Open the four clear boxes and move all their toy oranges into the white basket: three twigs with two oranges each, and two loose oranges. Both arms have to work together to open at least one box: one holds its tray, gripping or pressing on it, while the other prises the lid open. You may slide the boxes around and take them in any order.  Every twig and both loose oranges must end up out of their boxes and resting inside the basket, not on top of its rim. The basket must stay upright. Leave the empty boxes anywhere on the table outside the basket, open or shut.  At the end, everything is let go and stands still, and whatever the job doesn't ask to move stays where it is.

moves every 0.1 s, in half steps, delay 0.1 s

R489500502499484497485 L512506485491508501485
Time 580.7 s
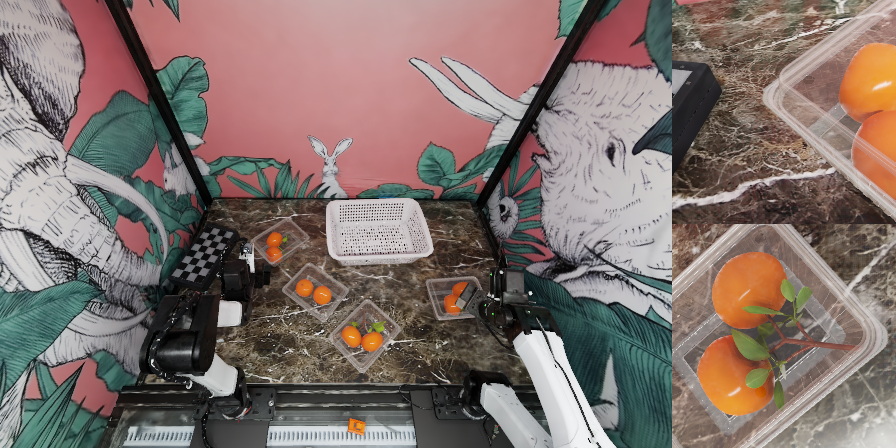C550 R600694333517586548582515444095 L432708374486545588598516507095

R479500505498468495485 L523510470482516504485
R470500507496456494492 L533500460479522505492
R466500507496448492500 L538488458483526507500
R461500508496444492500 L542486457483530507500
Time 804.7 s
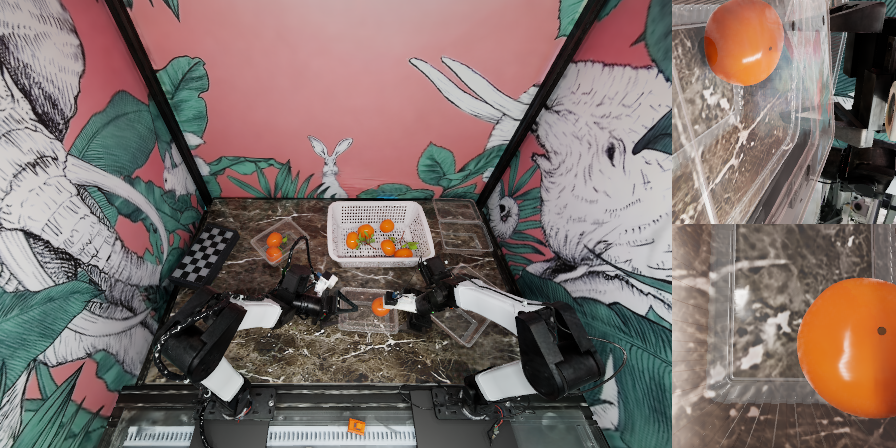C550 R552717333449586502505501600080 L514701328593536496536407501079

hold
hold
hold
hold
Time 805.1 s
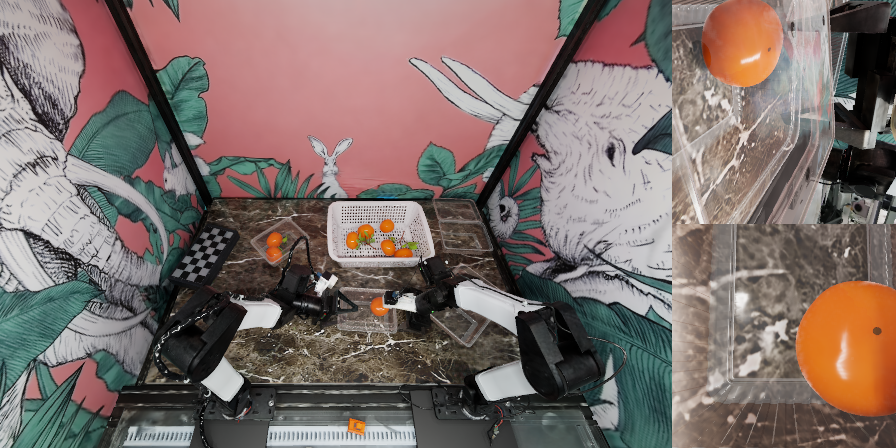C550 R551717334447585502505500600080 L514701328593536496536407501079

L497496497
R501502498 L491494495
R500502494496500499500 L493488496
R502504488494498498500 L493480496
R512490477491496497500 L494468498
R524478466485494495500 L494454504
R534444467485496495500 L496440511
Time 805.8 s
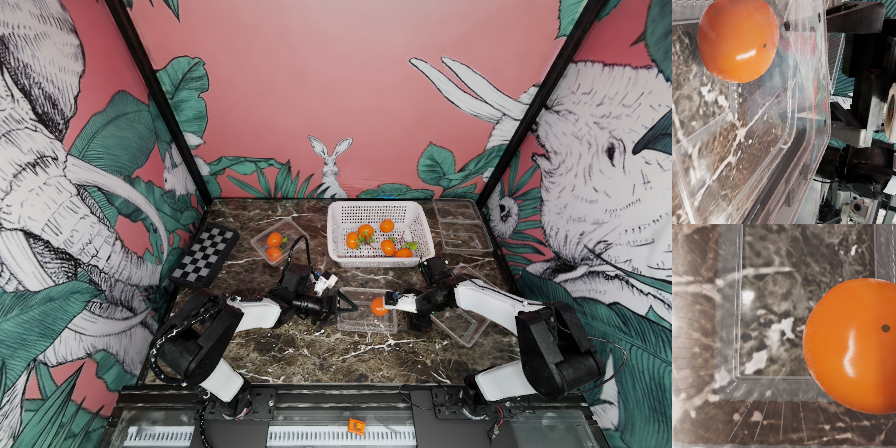C550 R552717332448585500504502600080 L514699328593536496537407501079

R538410477491496497500 L495434515
R536396487498498499500 L494432523
R536404487501498498500 L491432531
R531426483498500495500 L491436539
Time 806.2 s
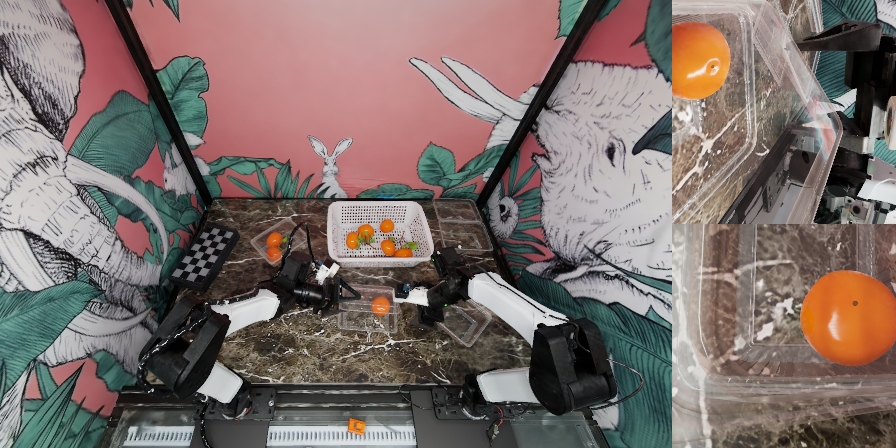C550 R558705333448585501505502600080 L515689333593536498536407500079

R526440486498500495500 L489440543496504501500
R518452489498502493500 L491456550494504500500
R517460493501502492500 L492474554491506501500
R513468494502502488500 L491490556490506503500
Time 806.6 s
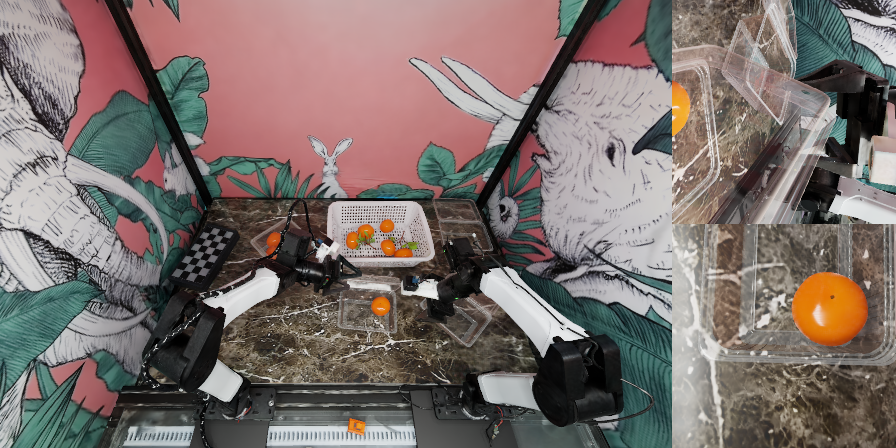C550 R560695333448586502506501600080 L516678344594535499535406498079

R513472498503504486500 L491492556493506502500
R511478499503504486500 L492498548494506500500
R508482501503504484500 L493504544494506498500
R504486499503504484500 L495508534494506498500
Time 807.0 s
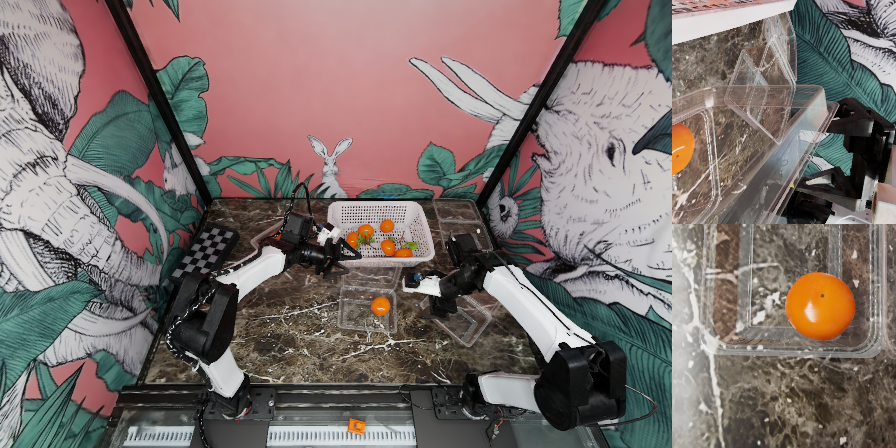C550 R561692334450587504507499600080 L516676355593537499537407500079

R504488499503504484500 L494508530496506499500
R504490501503506484500 L493504514497506497500
R501490503503506484500 L492500506497506497500
R501490504503506484500 L470498494497506497500
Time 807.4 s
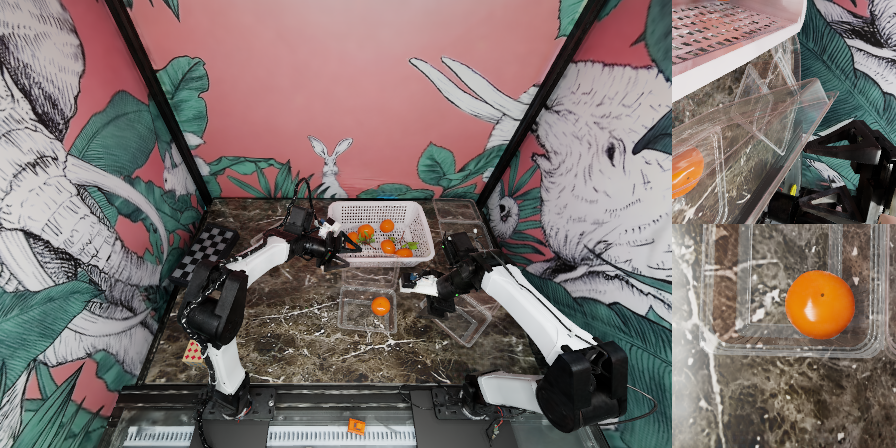C550 R560691334454589505506498600080 L516678361593537498537407501079

R500492506505506485500 L448494493497504497500
R502494507506506483500 L429496492
R501496509506506483500 L419492491499504496500
R498496512507508481500 L418492497501502503500
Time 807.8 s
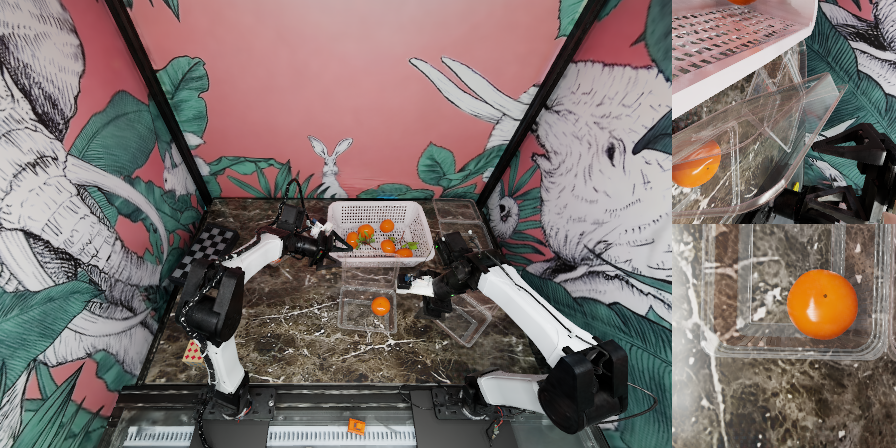C550 R559691333459591505506497600080 L508680363592538499538408502079

R497498516508508482500 L418492505501496509500
R497498516508508484500 L433494504501496509500
R497502516506508483500 L432510513498490518500
R494502517507506481500 L430520525497484527500
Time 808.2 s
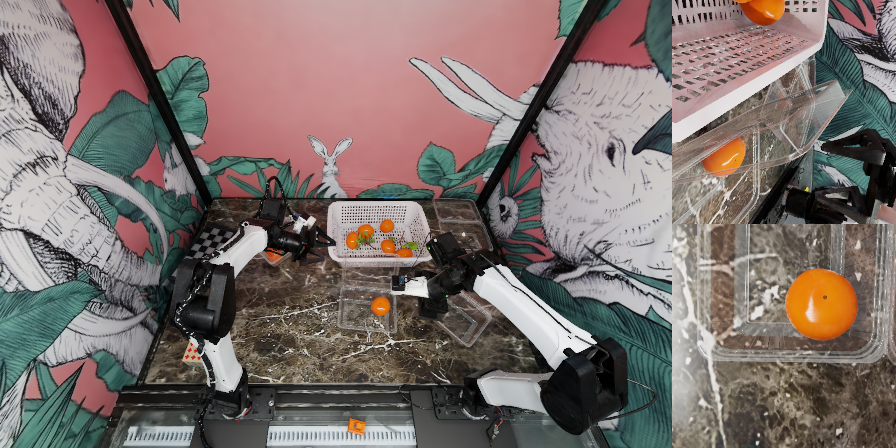C550 R557691333464593507507495600080 L497678366591541503541409501079

R495500515508506484500 L441518524498486525500
R495500515508506484500 L438524534498482529500
R495500515508506484500 L436530539496478535500
R490500516508506484500 L428534549496472541500
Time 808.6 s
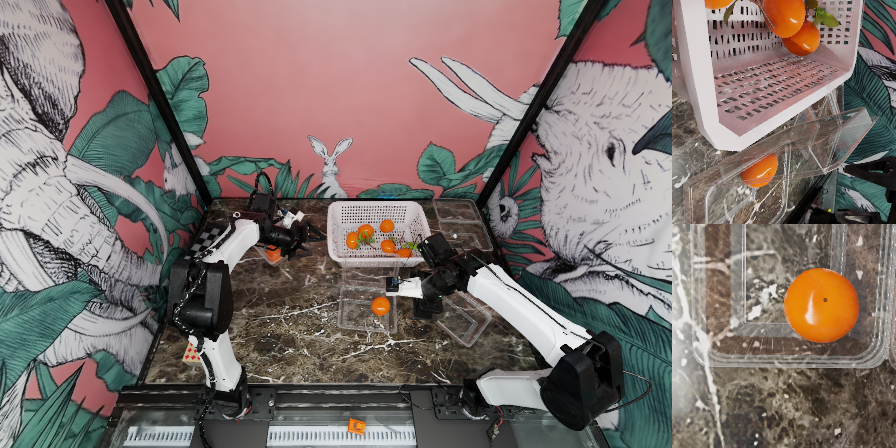C550 R555692333469595508506494600080 L489679372585552512552415504079

R490502516510506484500 L424534556498468544500
R492500516510506484500 L424534556498466544500
R492500516510506484500 L424536556495466545500
R492500518510508484500 L421536557495464545500
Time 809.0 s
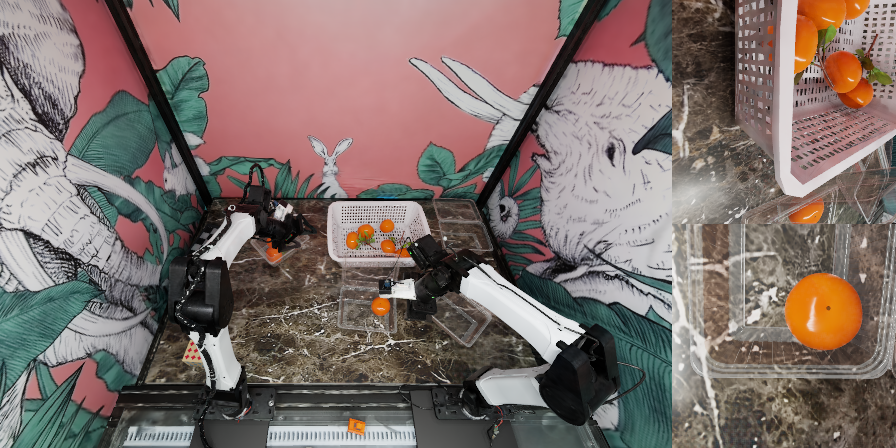C550 R553693333474596509505493600080 L480682382570567525567426509079

R490502518510508482500 L421536557495462545500
R490500518510508482500 L420538555497462546500
R490500518512508485500 L419536557498462544500
R492500518512508485500 L418536559500462544500
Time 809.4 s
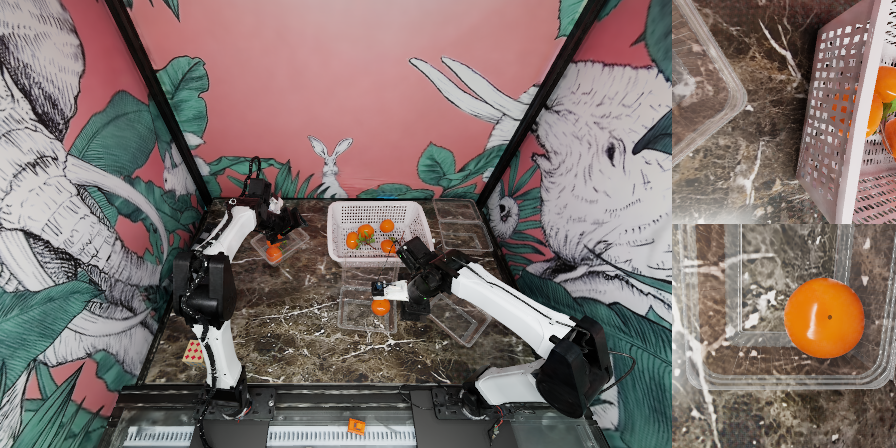C550 R550695333480597510505491599080 L471686392549579536579442520079

R492500518512506485500 L420534559500462544500
R490500518512506485500 L420532559501460545500
R490500518512506485500 L418528559503460546500
R490500518512506485500 L421528557503460546500
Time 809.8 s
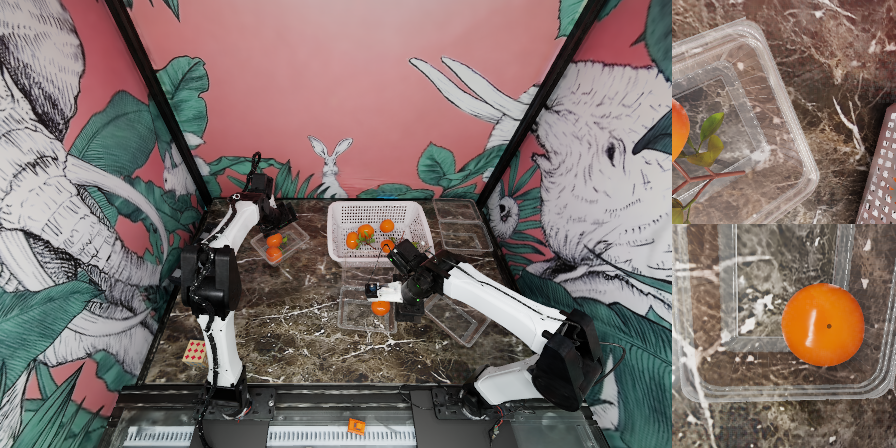C550 R548696333485598512505489599080 L461691402525586543585459533079

R487502519513508486500 L425526557505462546500
R487504519514508484500 L426528555505462546500
R488504517514506484500 L425528552505462546500
R487504519513506486500 L424528550508460545500
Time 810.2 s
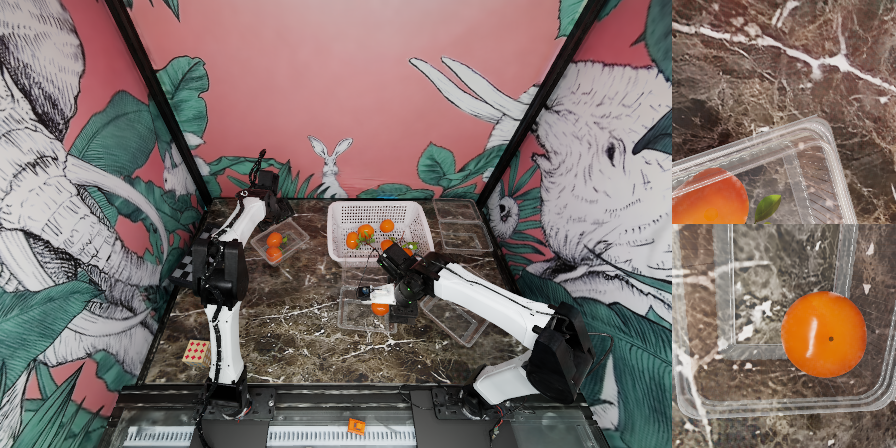C550 R546698333491599514505487599080 L452696411499588548585475546079

R489504519513506486500 L425526546508462543500
R491500520512506489500 L439518530505470534500
R492500518514506490500 L447514526504474531500
R492500518513506492500 L452510522505476529500
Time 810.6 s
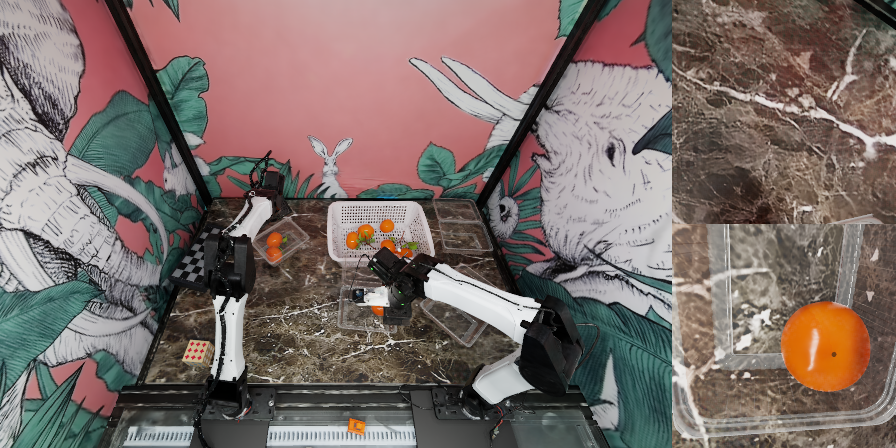C550 R544700333495599515504485599080 L444701419477584549581488558079

R492500516511504491500 L457510521504478527500
R495502515511504491500 L462514512502480524500
R495500515509504493500 L466512507502484520500
R495500513511502493500 L469510504500484519500
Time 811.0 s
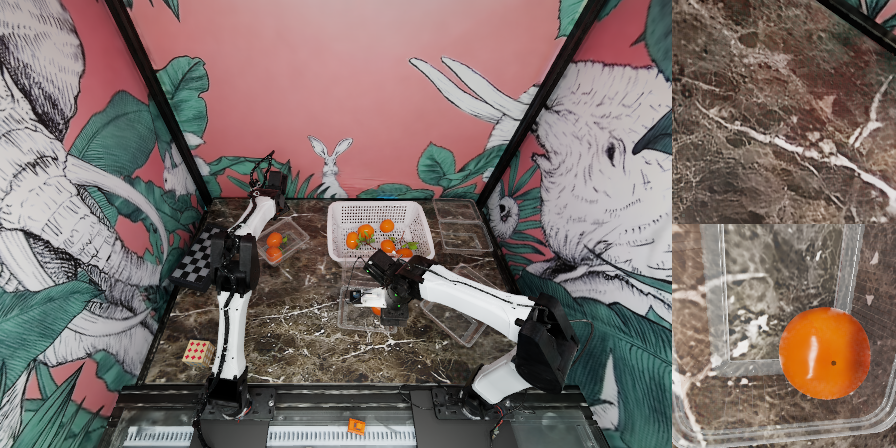C550 R543701334498599516505484599080 L440702423465579549577495564079

R495500513509502493500 L470508507502486518500
R496500511509502493500 L472510507500486517500
R497502509507502492500 L473514504499486516500
R496500511508502494500 L476512502499488515500
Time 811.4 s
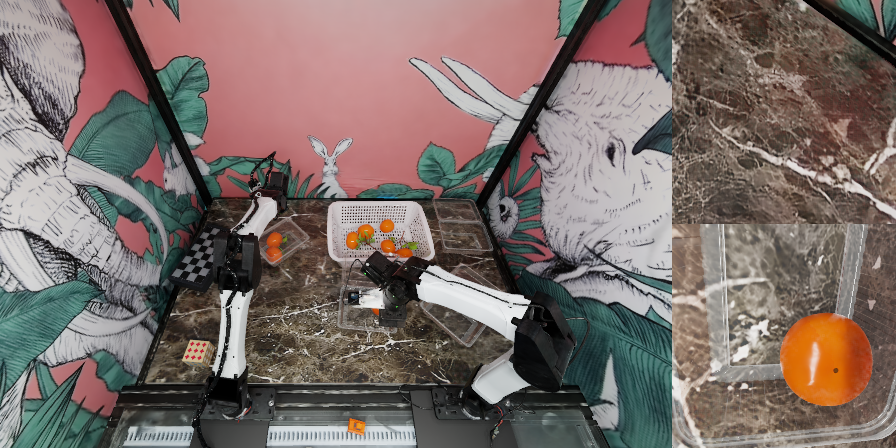C550 R542702333499599517504483599080 L437703425458576549574498567079

R498498512508502494500 L480510495498490512500
R500496513508502494500 L484508492497494509500
R500496513508502494500 L486506493497494508500
R501496511508502494500 L487508494496496507500
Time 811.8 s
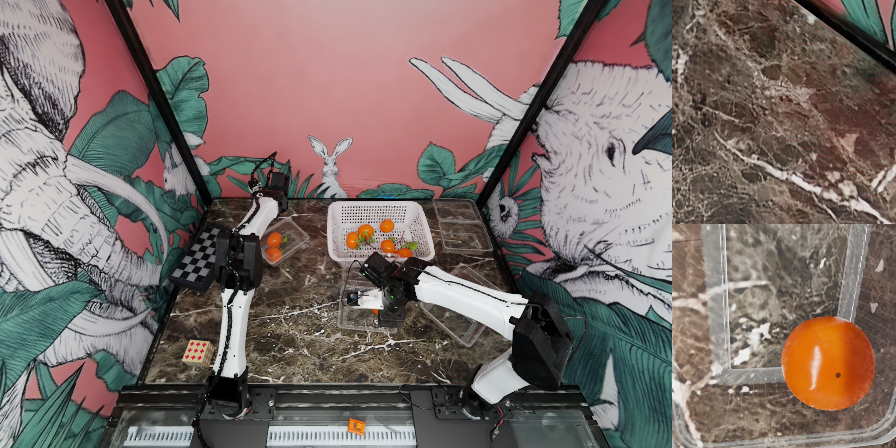C550 R542702333499599517504483599080 L436704426454574549572499569079

R501496511508502494500 L488508492496496507500
R501496511506502496500 L488508492496496505500
R501496511505502498500 L490508492496496505500
R500496506 L492508493497496503500
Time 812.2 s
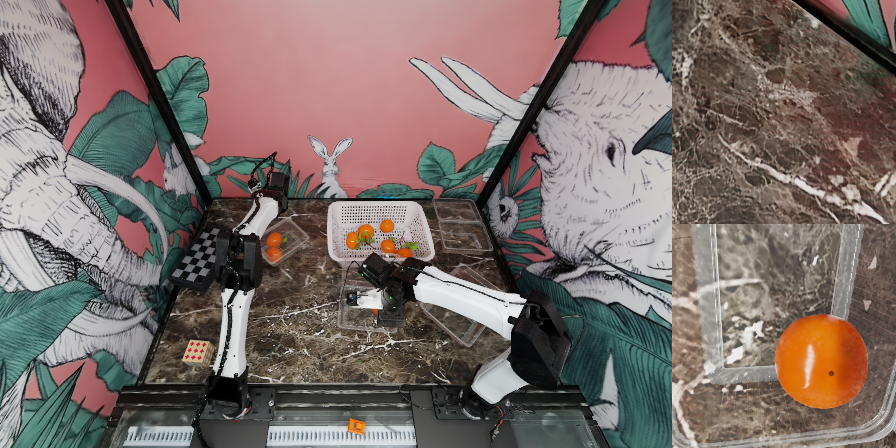C550 R542702334501598519504481598080 L436704426453573549572500570079

L494508494
L496508494
L498504495
L499502497
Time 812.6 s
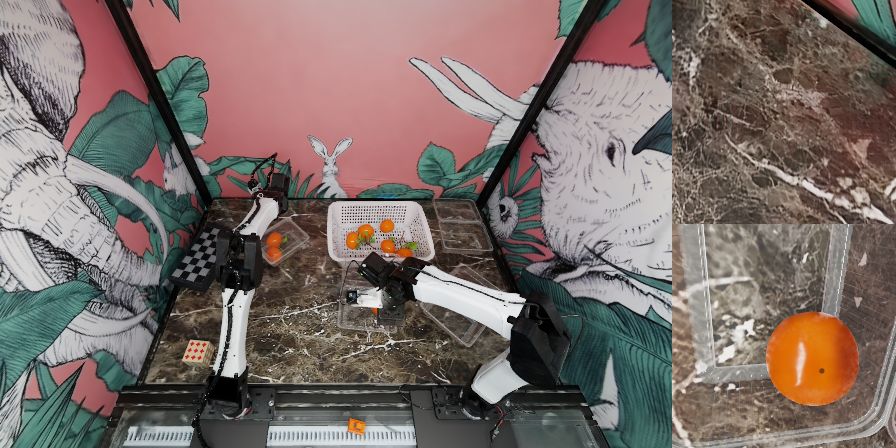C550 R542702335502598520504480598080 L435704426451573547571502571079

hold
hold
hold
hold
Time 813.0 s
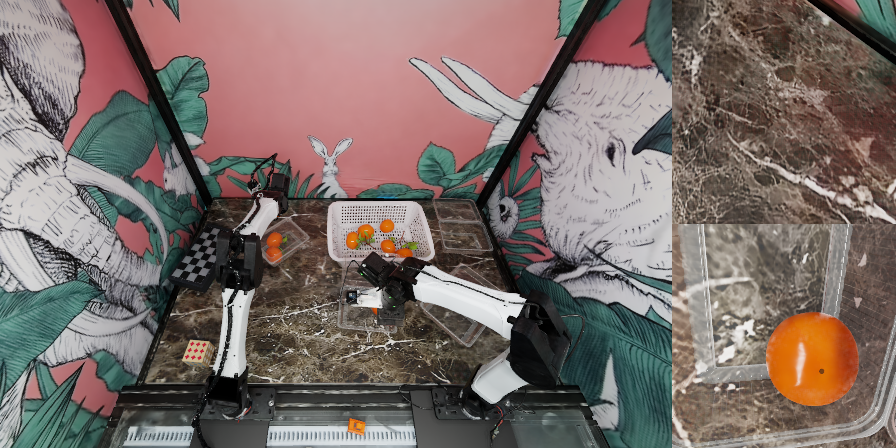C550 R542702335502598520504480598080 L435705425451573547571502571079

hold
R489508507501508503491
R478518516502514505491
R476528519502510505495
R480534521504506506500
R489542519504502506500
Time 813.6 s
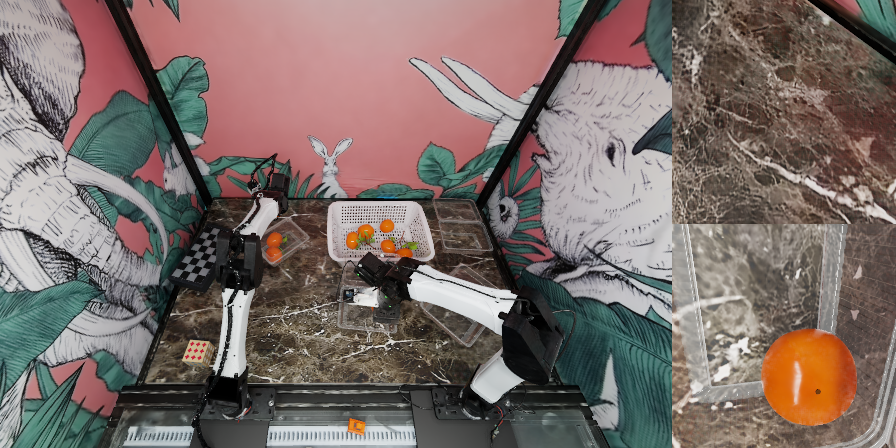C550 R539704337501598521508479597072 L435705425451573547571502571079

R494552517
R502552511
R506548508
R507540509
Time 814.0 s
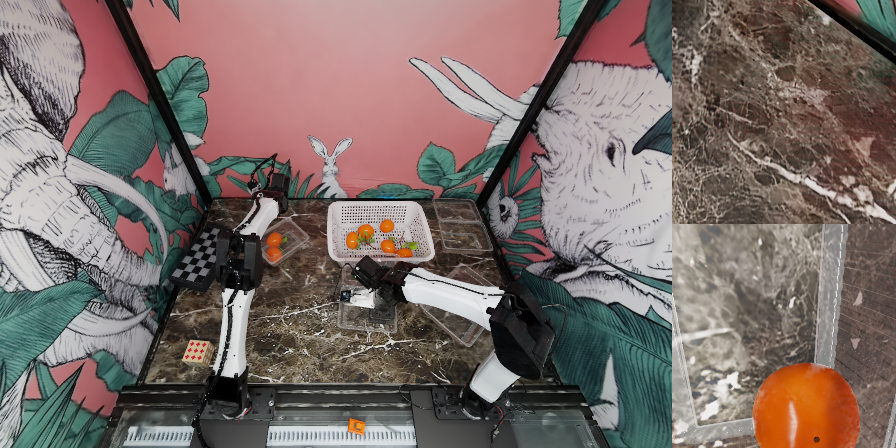C550 R538710338500597522509478597072 L435705425451573547571502571079

R510538508
R511538506499500497500
R510530501
R513528498498498495500
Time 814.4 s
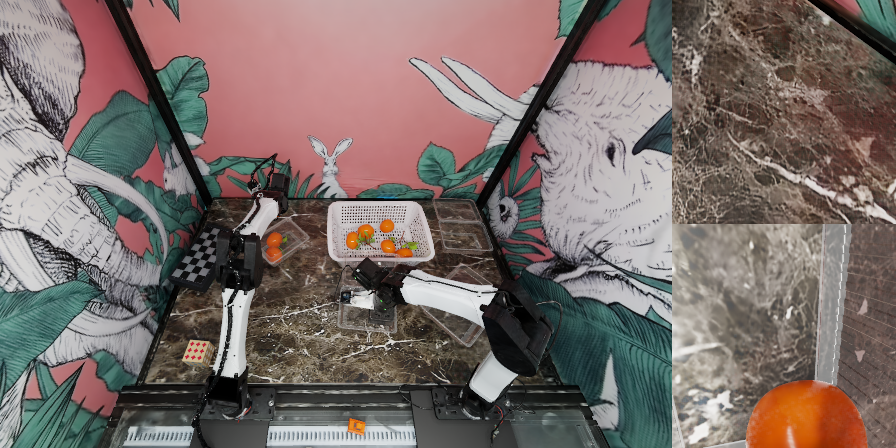C550 R538714339499597523510477597072 L435705425451574547571502571079

R516526495496500494500
R519530494494500494500
R522532493494500494500
R519526494494500494500
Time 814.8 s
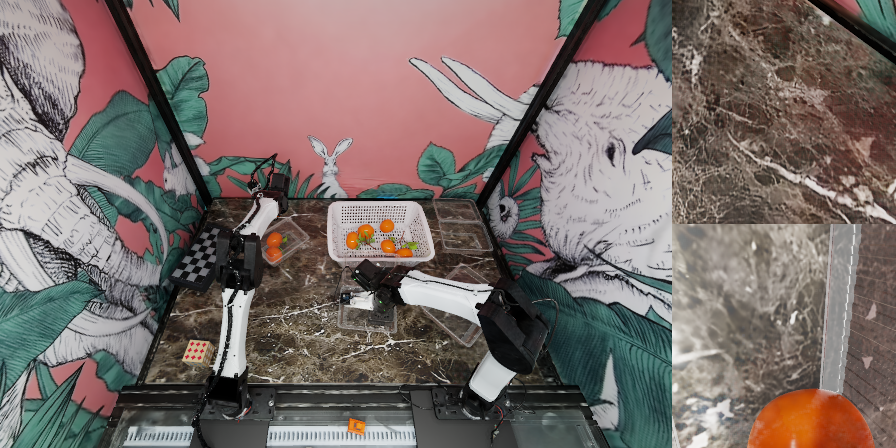C550 R538716339500597522510478597072 L435705425451574547571502571079

R516520495496500494500
R514516496
R514514496
R514514496
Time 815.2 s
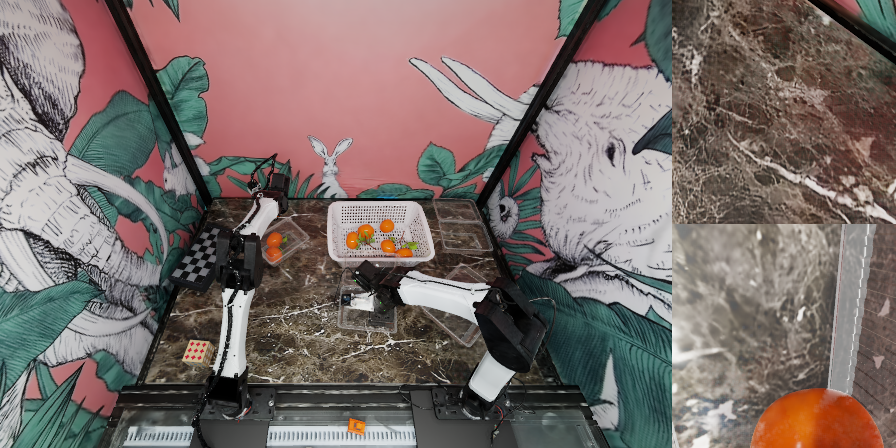C550 R539717339501598521510479597072 L435705425451574547571502571079

R514514496
R512514496
R510510495
R506506496
R503502497
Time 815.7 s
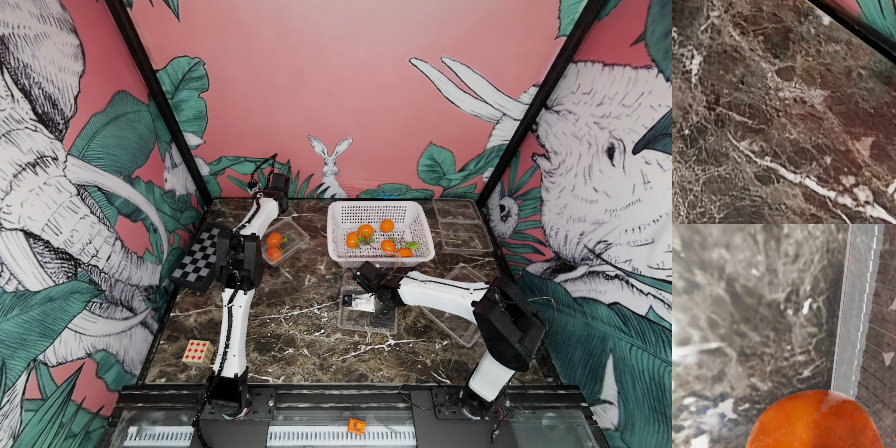C550 R540718339502598521509479597072 L435705425451574547571502571079

hold
R503502499500500500495
R503502499500500500495
R500500500500500500493
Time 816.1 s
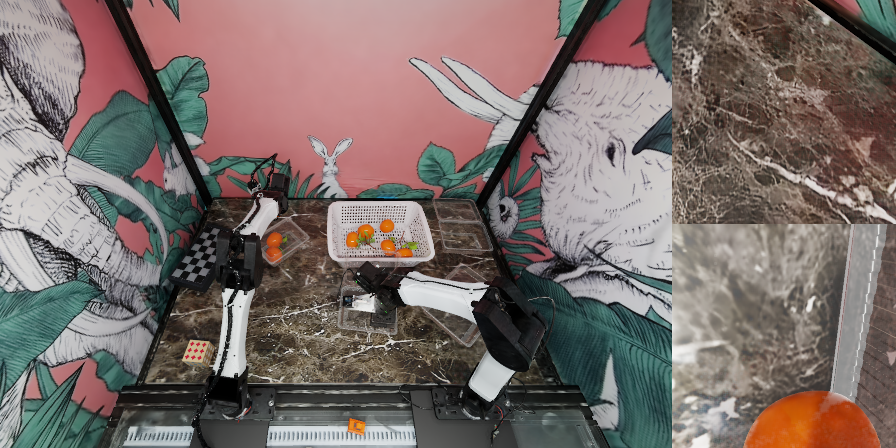C550 R540719339503598520509480597069 L435705425451574547571502571079

R497498501500500500493
R497496501499500502493
R497496501499500502493
R497496501500500500493
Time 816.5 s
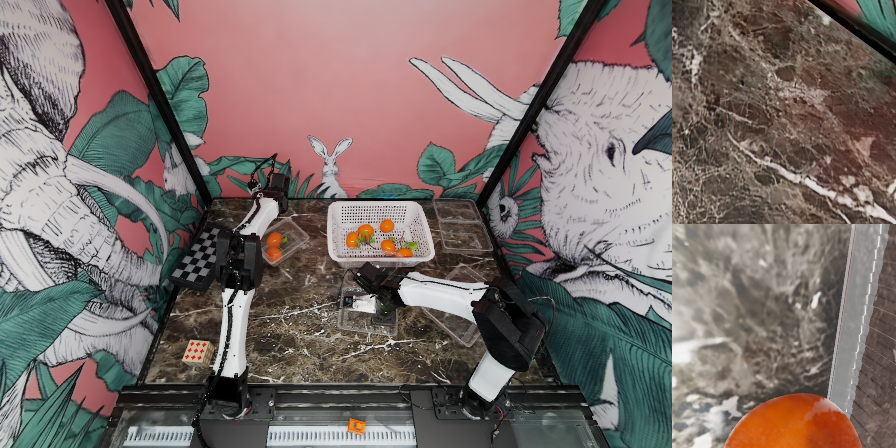C550 R541719338503598520509480598059 L435705425451574547571502571079

R497496501502500501493
R497496501502500501493
R497496501500500500493
R497496501500500500493
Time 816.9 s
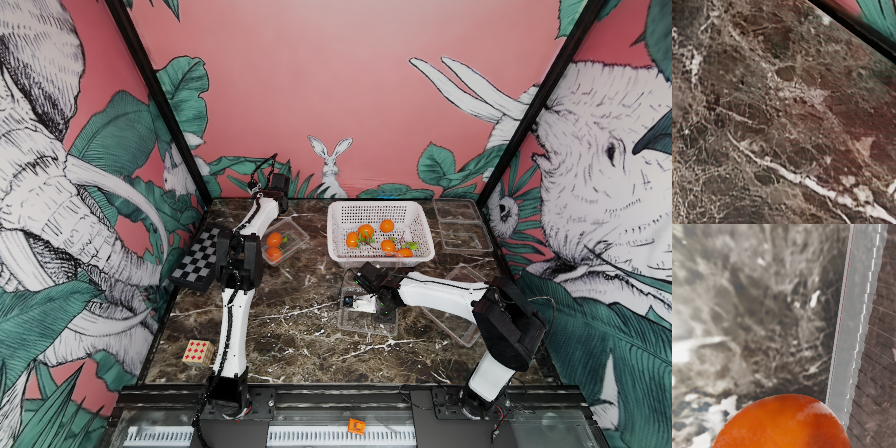C550 R541719338503598520509480598049 L435705425451574547571502571079

R497496501502500501493
R497498503502500501493
R497498503501500503493
R497498503501500503495
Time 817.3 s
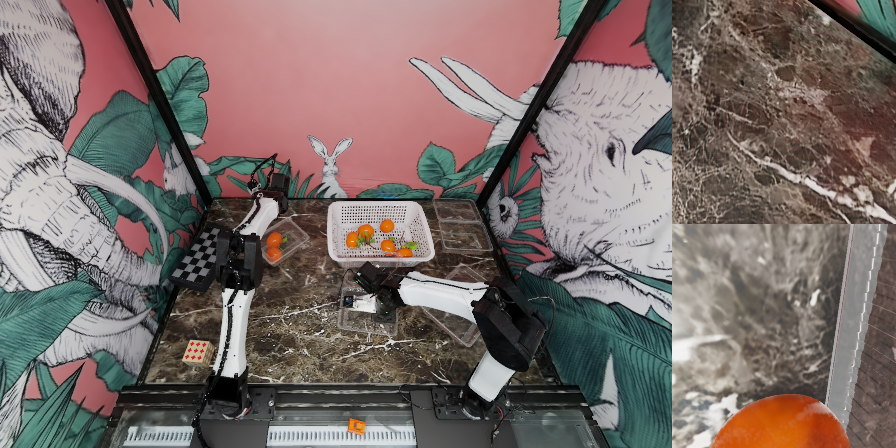C550 R541719338503598520509480598045 L435705425451574547571502571079

R497498503501500503506
R497498501
hold
hold
hold
